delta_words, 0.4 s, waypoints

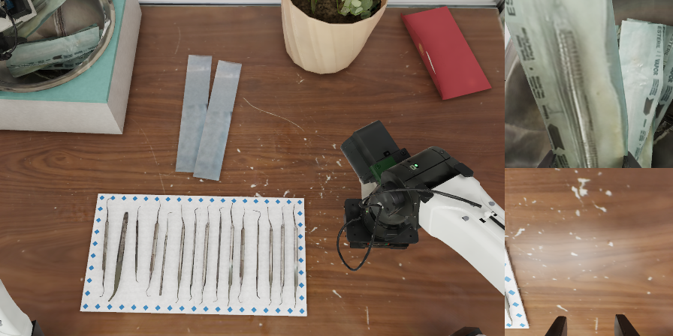R 195 762 208, -1 100 -1, 100 1 -2, 36. L -420 708 576, 36 70 62, 37 51 -78, 44. Camera 850, 1 92 40, 100 -1 0

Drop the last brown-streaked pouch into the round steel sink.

R right 0 tipaway 0 L right 6 up 27 away 5 tipaway 3 cw 1 tipright 2 close 44
